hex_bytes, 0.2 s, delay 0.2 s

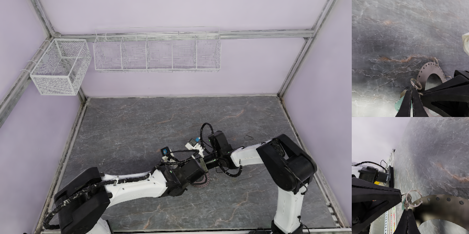R 39 801 371, -92 31 -25, 15 85 51, 2. L 6 782 365, 3 77 64, 91 -28 30, 1. Camera 871, 0 77 64, 100 0 0

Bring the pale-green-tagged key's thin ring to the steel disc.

8058077FE800800800FFF800800800800800800FFF
